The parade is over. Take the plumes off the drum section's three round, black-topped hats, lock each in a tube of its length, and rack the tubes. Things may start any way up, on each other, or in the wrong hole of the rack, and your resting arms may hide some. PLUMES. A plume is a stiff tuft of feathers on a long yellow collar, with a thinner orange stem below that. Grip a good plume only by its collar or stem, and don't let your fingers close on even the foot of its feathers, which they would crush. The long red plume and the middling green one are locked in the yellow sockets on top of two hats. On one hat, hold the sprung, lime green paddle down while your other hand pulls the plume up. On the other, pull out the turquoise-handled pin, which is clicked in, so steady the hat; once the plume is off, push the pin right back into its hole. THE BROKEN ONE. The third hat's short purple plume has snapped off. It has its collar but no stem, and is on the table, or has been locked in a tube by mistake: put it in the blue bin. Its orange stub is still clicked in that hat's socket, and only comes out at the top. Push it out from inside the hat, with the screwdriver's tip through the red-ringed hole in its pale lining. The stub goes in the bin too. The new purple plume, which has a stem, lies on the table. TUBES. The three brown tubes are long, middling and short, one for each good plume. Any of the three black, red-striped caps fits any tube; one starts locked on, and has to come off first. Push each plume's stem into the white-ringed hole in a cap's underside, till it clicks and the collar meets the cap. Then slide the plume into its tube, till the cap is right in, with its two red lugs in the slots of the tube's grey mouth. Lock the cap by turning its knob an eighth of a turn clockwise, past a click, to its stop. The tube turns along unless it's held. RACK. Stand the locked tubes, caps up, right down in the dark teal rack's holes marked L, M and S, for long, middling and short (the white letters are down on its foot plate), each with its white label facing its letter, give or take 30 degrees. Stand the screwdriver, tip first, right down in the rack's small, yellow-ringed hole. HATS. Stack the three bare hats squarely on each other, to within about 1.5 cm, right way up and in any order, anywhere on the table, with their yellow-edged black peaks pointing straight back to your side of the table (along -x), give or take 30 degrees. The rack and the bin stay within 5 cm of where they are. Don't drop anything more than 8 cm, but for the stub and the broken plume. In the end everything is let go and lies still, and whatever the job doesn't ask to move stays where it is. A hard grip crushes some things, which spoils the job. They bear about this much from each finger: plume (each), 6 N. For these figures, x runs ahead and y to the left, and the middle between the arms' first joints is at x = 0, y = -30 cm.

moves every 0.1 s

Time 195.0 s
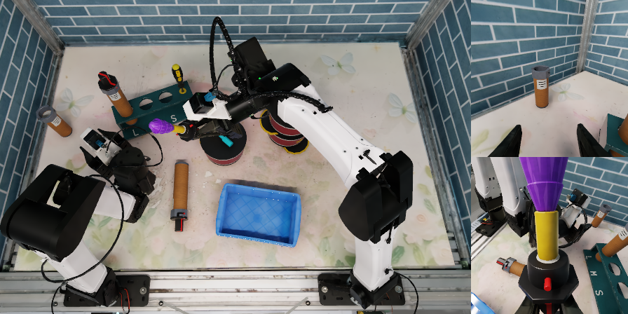C568 R473654326414543471463488592020 L405684338420506559559498580058

L474494513509490498500
L477494515509491498500
L475495518509490499500
L470499523509488500500
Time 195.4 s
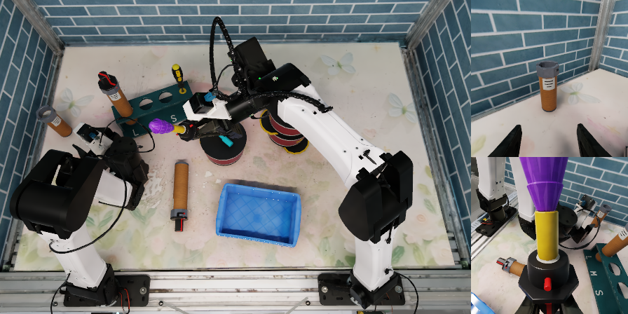C568 R473654326414543471463488592020 L396689342415507552552502585058

L475495517509490500500
L479490516509491500500
L482485516510491501500
L481486518509491501500
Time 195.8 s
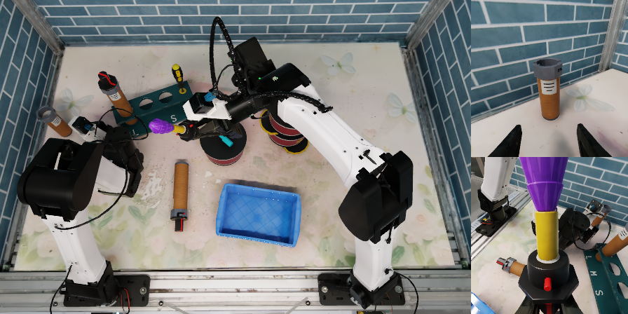C568 R473654326414543471463488592020 L390693348412507546546503589058

L480489514507491501500
L484488511507492501500
L487486510508492501500
L488486508508493501500
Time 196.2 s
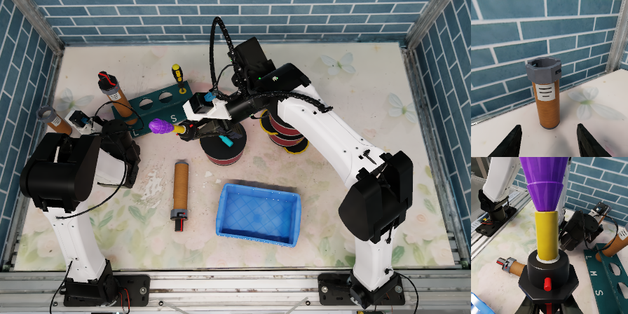C568 R473654326414543471463488592020 L386695351410508542543505590058

L489485506508493501500
L488484504508494501500
L488483504509494501500
L487483504509495501500
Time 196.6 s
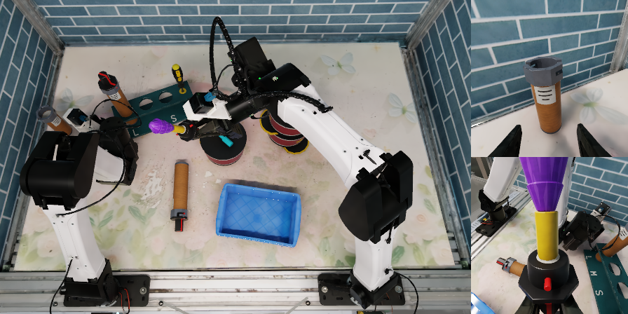C568 R473654326414543471463488592020 L384696352409508540540507591058

L490482505509496501500
L493481504510496501500
L495481504510496501500
L496481504510496501500
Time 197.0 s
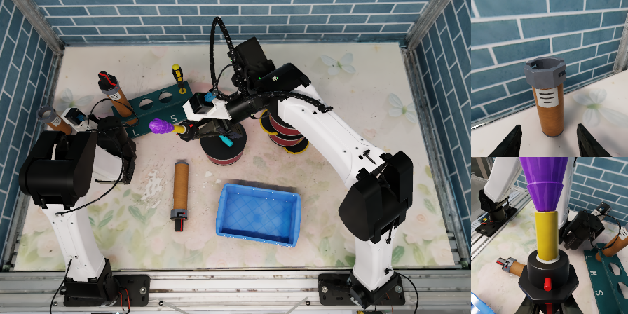C568 R473654326414543471463488592020 L382696352408508539540507591058

L496481504511496501500
L496481503511497501500
L496482502510497500500
L497487499508497500500
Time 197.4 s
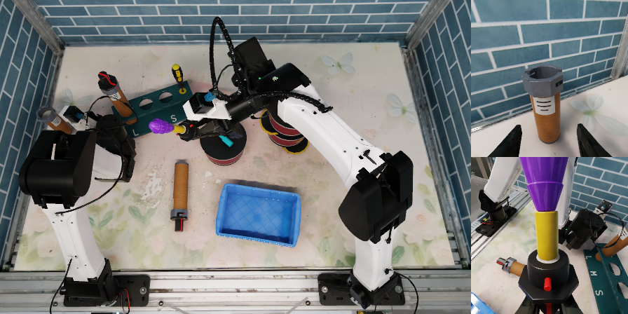C568 R473654326414543471463488592020 L382694353408506539539504592058

L498490499506497500500
L499491499505498500500
L500494499503499500500
L500497499
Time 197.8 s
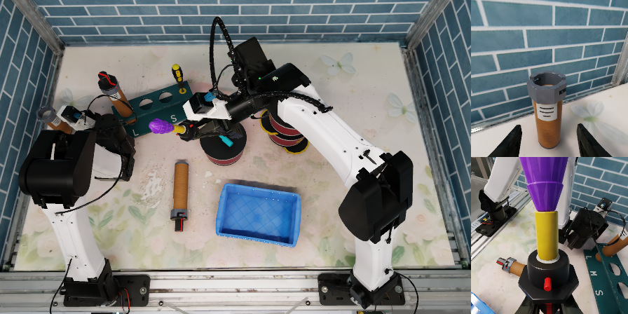C568 R473654326414543471463488592020 L382692353407504537537500593058

L500498500
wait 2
L493497502500499500500
L487496505
L482496507
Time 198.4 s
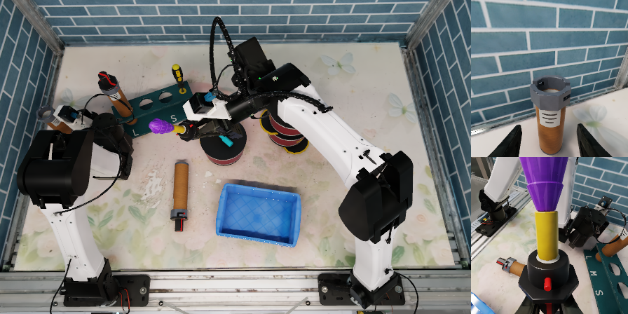C568 R473654326414543471463488592020 L379691353406503535535498594058

L483499508
L487502509
L492504510497503500500
L496506509496503500500
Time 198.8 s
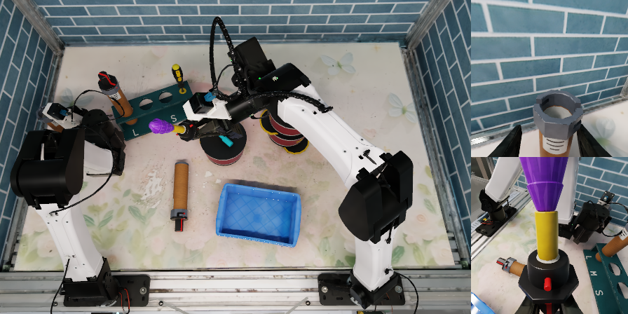C568 R473654326414543471463488592020 L374689354405502532532496595058

L497507508496503500500
L495509508495503500500
L494509508495503500500
L495510508495503500500
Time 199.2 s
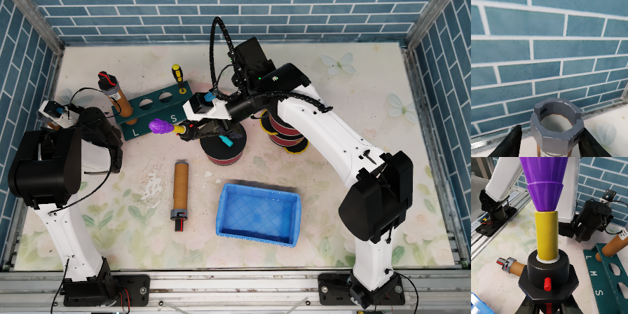C568 R473654326414543471463488592020 L372688355405502532532495595058

L497512507495504500500
L499512507495504500500
L499513506495504500500
L500513506495503500500
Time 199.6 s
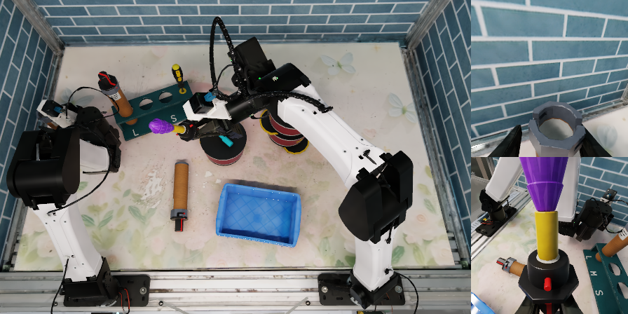C568 R473654326414543471463488592020 L371688355406502533533495594058

L500513505495503500500
L501512505495503500500
L501512505496503500500
L501512505496503500500
L501512505496503500500
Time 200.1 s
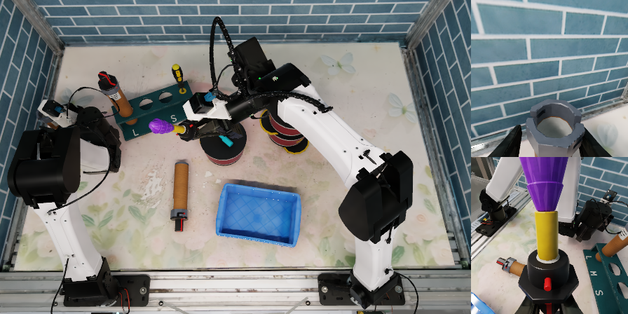C568 R473654326414543471463488592020 L371690356406503533533497594058

L501509504496502500500
L500504503
L500501502
hold
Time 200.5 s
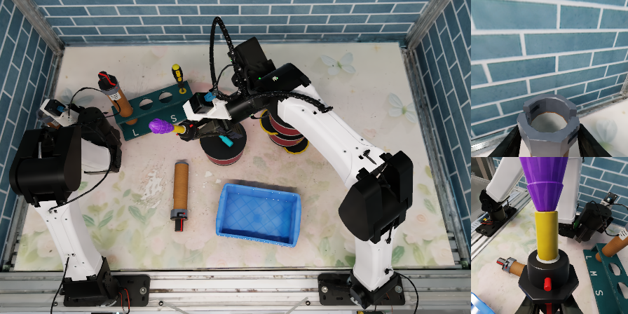C568 R473654326414543471463488592020 L371691357406503535535499594058

L500502499
L500502499
hold
hold
L500500499500500500493
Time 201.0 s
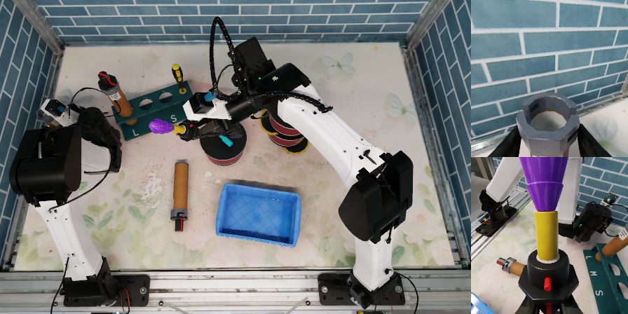C568 R473654326414542471463488592020 L371691357406504535535500594057

L500500499500500500493
L500500499500500500486
L500500499500500500486
L500500499500500500486
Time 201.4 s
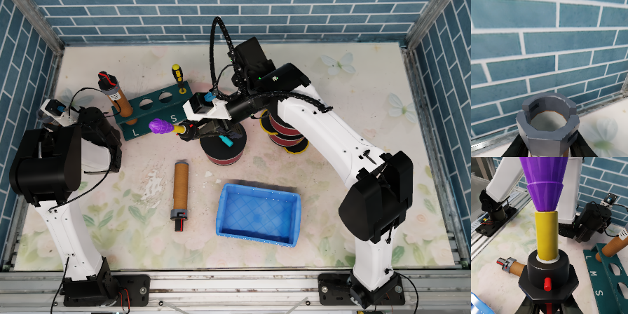C568 R473654326414542471463488592020 L371691357406504535535500594039

L500500499501500500486
L500500499500500500486
L500500499500500500493
L500500499500500500493
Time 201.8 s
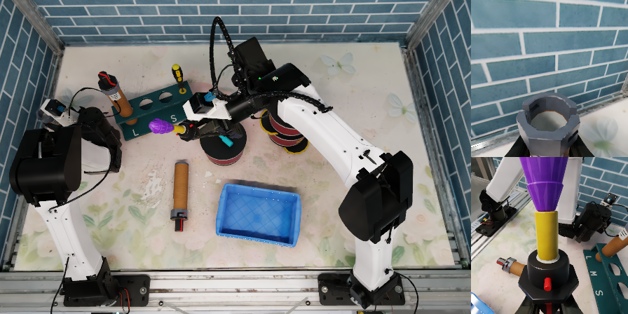C568 R473654326414542471463488592020 L371691357406504535535500594037

L500500499500500500493
hold
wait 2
L500488500
L500475500
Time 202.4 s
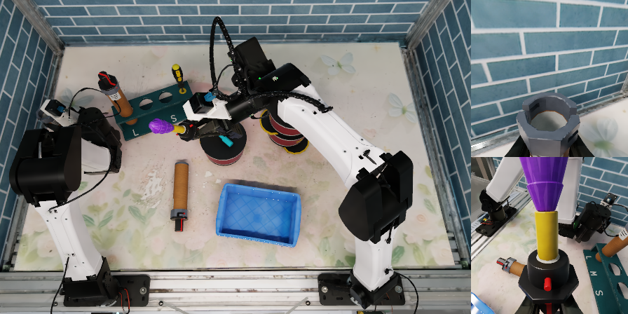C568 R473654326414542471463488592020 L371691357406504535535500594037

R505502496498503497490 L504463498497507502490
R510504492497507494490 L507452498495514504490
R514505490496510491490 L514451498493519506490
R515502492498513489490 L519456501492522508490
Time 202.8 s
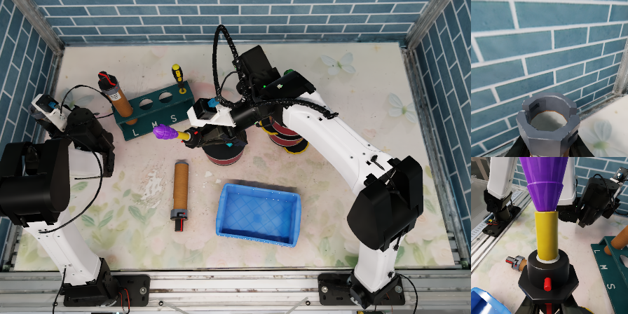C568 R477656322415545472466495594020 L373680354411503545545507589037

R515502495499514488490 L526464502491524510490
R515506496499515486490 L531468503491525511490
R514510496498515485490 L535468503492525512490
R514512495497515485490 L538466503494525513490
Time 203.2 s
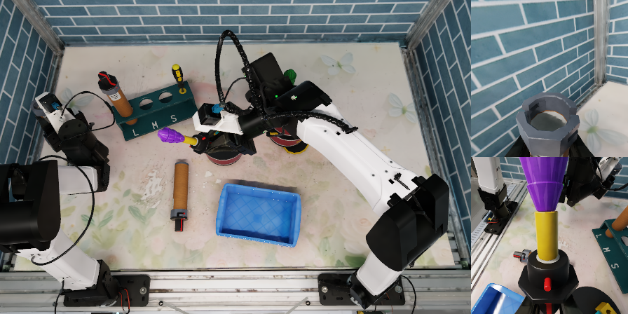C568 R482656318418553480477502597020 L379673352422503563562522575037

R515512495497516485490 L543467503495525514490
R516512495497516485490 L545469502495525514490
R516510495498516485490 L546471501497525515490
R517510495498516485490 L546471500498524516490
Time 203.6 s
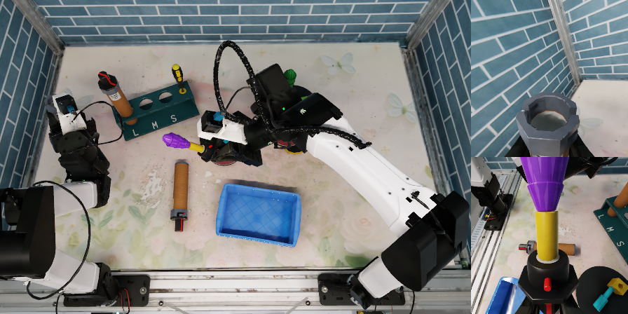C568 R486657314422561488490508599020 L391668350439500579574537557037

R518512494497516485490 L547472499499524516490
R520514493496516484490 L548471499501524517490
R520514493496516484490 L548469498503523518490
R521514493496516484490 L549470497503523518490
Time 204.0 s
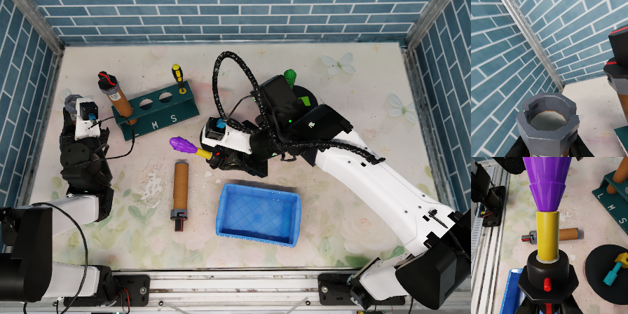C568 R491659311428570494504513599020 L404666349458498591577552536037

R522514492497516483490 L549470496505523519490
R523513491497516483490 L549468495507522519490
R524513491497516483490 L549471494508522519490
R525514490497516483490 L550471493509522519490
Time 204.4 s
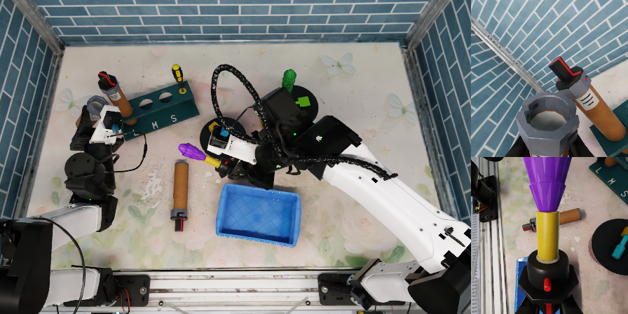C568 R496661306437578499518516597020 L417664348480495598573566519037

R527514490497516483490 L551470491511521519490
R527514489497516483490 L552468490512521519490
R529514488497516483490 L552470488513521519490
R530514487497516483490 L551471487514521518490
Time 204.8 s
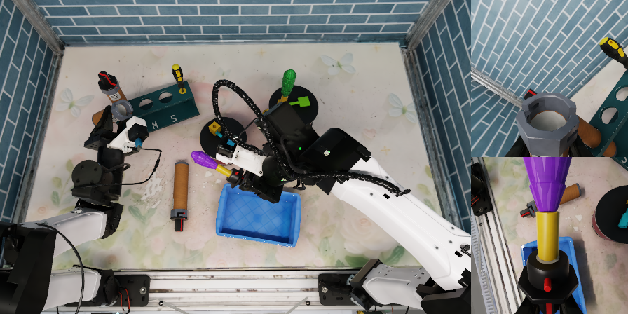C568 R503663300447585502532518593020 L431662346502491600561579506037

R532514485497516484490 L552474485514520518490
R532513485498516484490 L553476483514520517490
R525511491499512486490 L540478486512515512490
R524510492499512487490 L538481485511514511490
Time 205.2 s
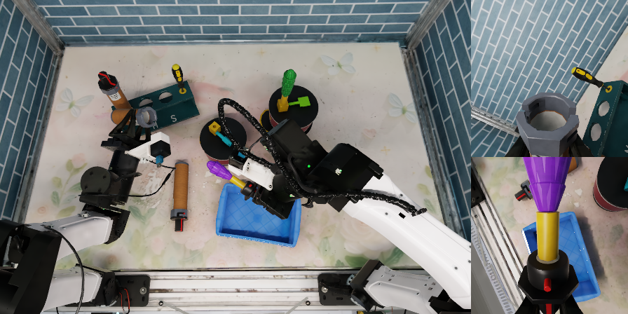C568 R510665294456590504544518588020 L445661342522488597548588500037

R525511492499512486490 L539484484511514511490
R524511492500511487490 L537485484510514509490
R524509491500511487490 L538487483509514509490
R524510492500511486490 L540490482508514510490
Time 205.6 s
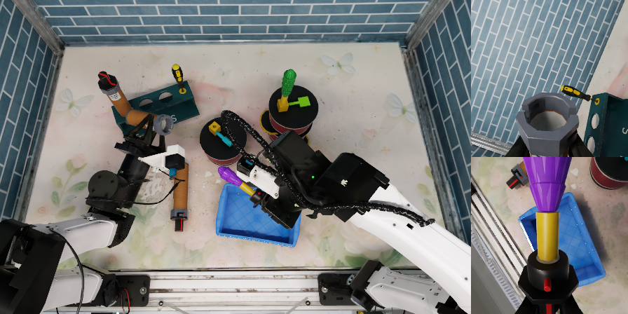C568 R515667290463593505553517583020 L455661338536488593537593497037

R523510493500510487490 L540491482508514509490
R522510494500511486490 L541495481507514509490
R522509496500511486490 L541498481506514510490
R520508497500510486490 L541500482505514509490
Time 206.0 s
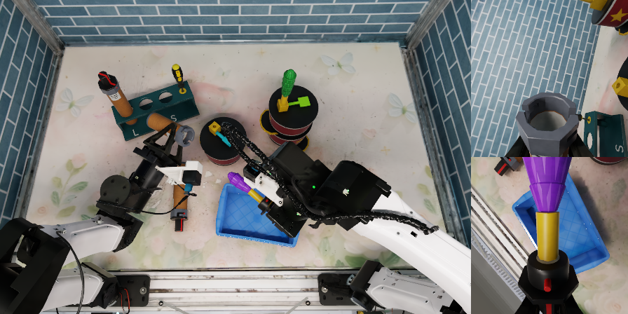C568 R519668286471596504561515578020 L468663333551490586525597496037

R518508500500510486490 L541502483505514509490
R515507502500510486490 L542502485506514509490
R513506504501510486490 L542499486507514508490
R510505506501508488490 L532491491507510504490
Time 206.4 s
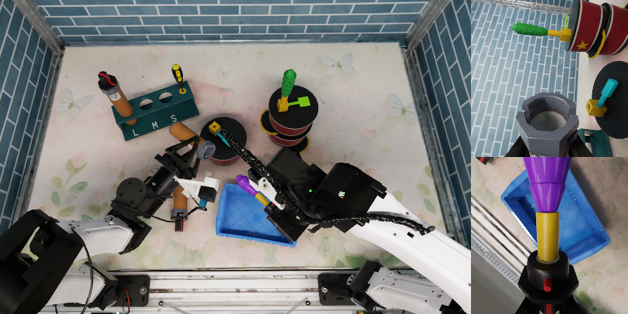C568 R522670284479598503568512572020 L479669328563497578513599494037

R506503509502507489490 L528487494508508502490
R504501511503506490490 L526487496508507501490
R502501512503505491490 L527488496508507501490
R503501511503504491490 L524485496508507500490
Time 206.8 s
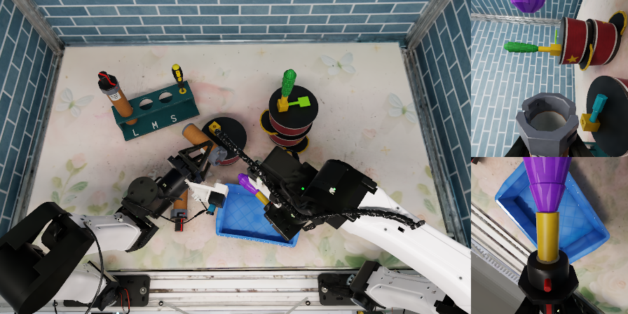C568 R522670285483599502572511568020 L486671326568500573506600495037

R503501511503504492490 L520482496508506498490
R503500510503503492490 L518481497508505497490
R503500510503503492490 L517482497507505497490
R504500509503502492490 L517480497508505496490
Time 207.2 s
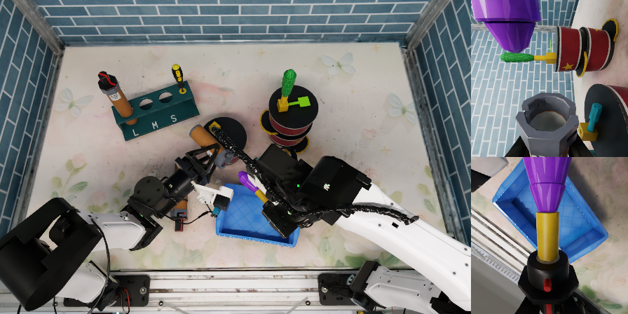C568 R521670286485599502574510566020 L489673325570501571502600497037

R504501509503502492490 L517478498508505496490
R504501509503502492490 L517479498508505496490
R504501509503501493490 L513478498507504495490
R504501507503501494490 L510479498506503495490
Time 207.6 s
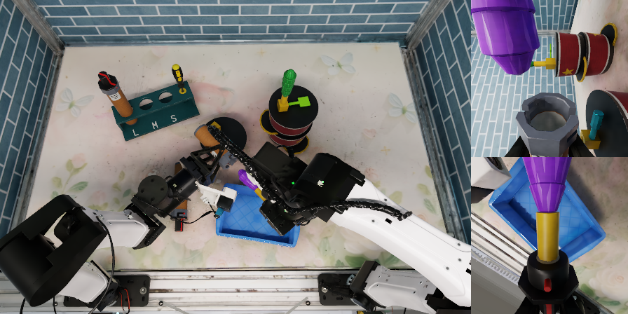C568 R521670286488599502576508565020 L492673325572501569500600499037

R504501506503501495490 L508478498506502494490
R504500506503500496490 L508478498506502494490
R503500506503500496490 L508478499505502494490
R503500505502500496490 L507478499505502494490
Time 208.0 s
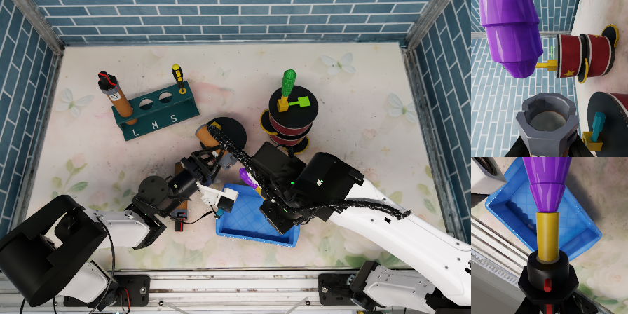C568 R521670288490599504576505565020 L493672325573499568501600500037

R502500503501500497490 L506481500504502494490
R501501501 L504485499503501495490
L502491499502501497490
L501496499
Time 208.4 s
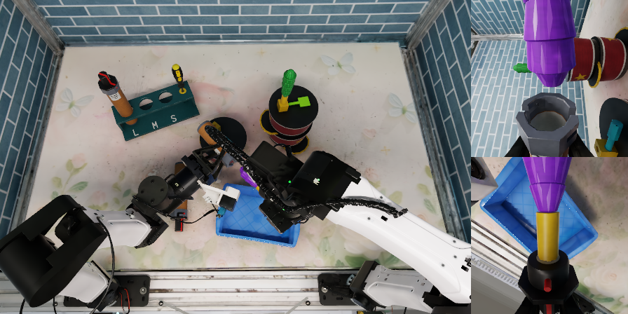C568 R522670288492600505576503565020 L494668325574494567505600504037

hold
hold
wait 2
R499500503501500502490 L501500499
R497500506503501503490 L503500497
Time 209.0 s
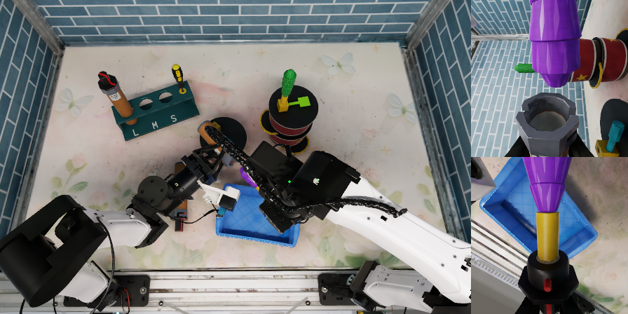C568 R522670288492600505576503565020 L494667324574494567505600504037

R497500507503501503490 L504500495
R496500507503501503490 L504501495
R496500508502501502490 L502501496
R496501508 L500501498
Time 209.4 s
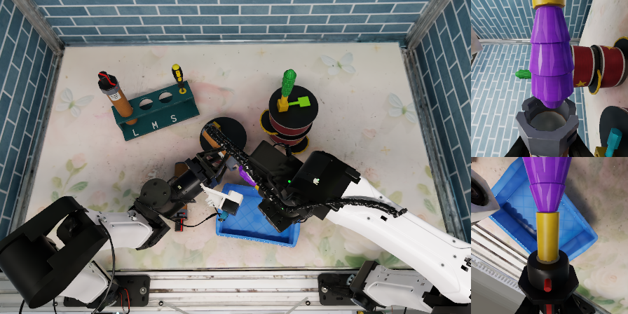C568 R521670289491599506576503565020 L496667322576494565505600504037

R496501508 L499501499499497500490
R496500507 L498501500500497500490
R497498507502501502490 L497501501500497500490
R497498507502501502490 L497501501500497500490
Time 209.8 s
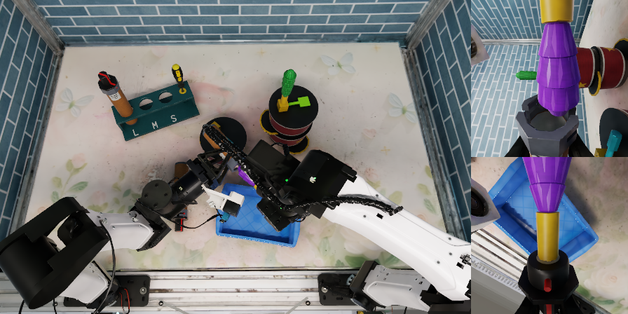C568 R520671289492599506576503565020 L497667322575493565506600504037

R498498507502501502490 L497501501499497501490
R498499506 L497502501499497501490
R498499505 L497502501
R498499503 L497503501
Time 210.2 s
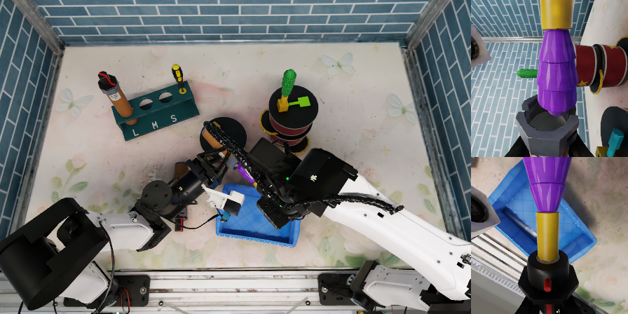C568 R520671290491599507577503564020 L497667322574493567506600504037

R499499502 L498503500
L499503499
L499504499
L500504499
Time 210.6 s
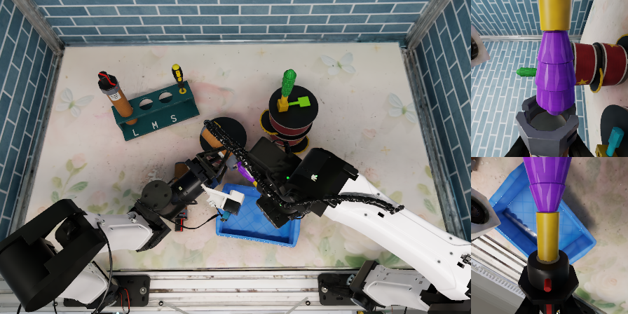C568 R520671291490599507577503564020 L496667322573493568506600503037

L500504499
L500502499
hold
hold
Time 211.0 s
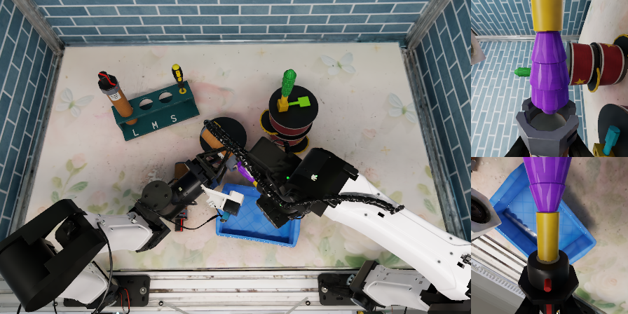C568 R520670291490599507577503564020 L496668322574494568505600503037

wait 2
R500499500 L501500499
R499498501500498500490 L502500498
R497499503 L503500496
R496500505 L504499495
R495501505 L505499495
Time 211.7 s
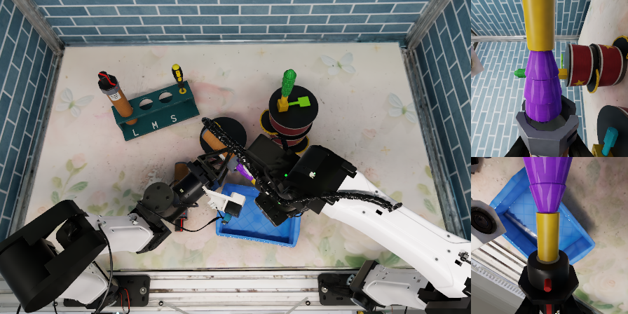C568 R519670292490599507576503565020 L497668321573495568505600503037

R494501506 L506499493
R493500508 L508499491
R491499510500500501490 L510498489
R488499511 L512497487501504499490
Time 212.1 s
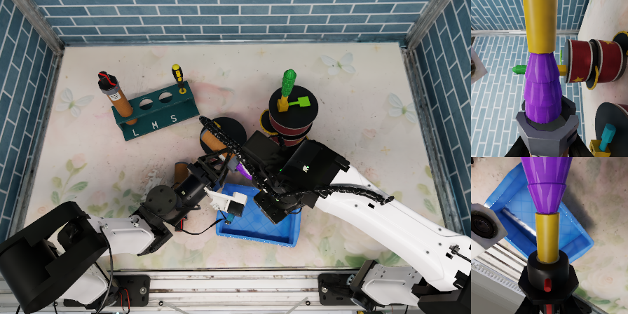C568 R519670292494600504576502565020 L496668321569496572504600502037

R486499512 L514497485502505499490
R500500500500500500490 L500500500500500500490
R500500500 L500500500500500500490
R504501496 L496500505
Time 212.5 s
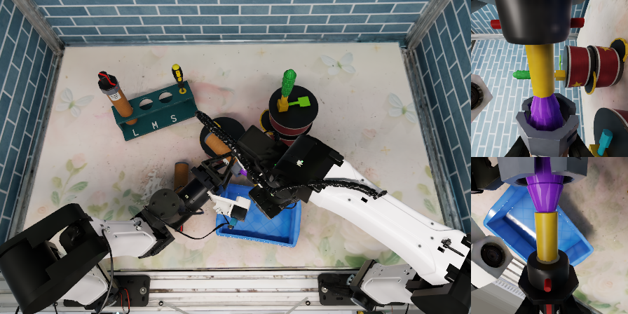C568 R517670295492600506576502565020 L499668319571496570504600502037

R503500497
R505501494 L498498503500501499490
R507501492 L498496503501502499490
R509501491499500499490 L499495502501503499490
R508501490501500499490 L499495502501503499490
